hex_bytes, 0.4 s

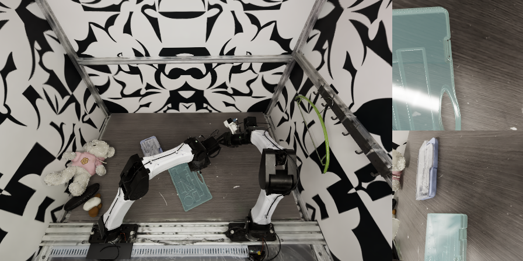R 118 739 515, -82 52 23, 57 76 33, 33. L 13 801 404, 3 98 21, 93 -11 36, 17. Camera 889, 0 78 62, 100 0 0

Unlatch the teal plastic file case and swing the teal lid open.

7FA7F08098017F47F9A2579C8518C980B8017AACB8
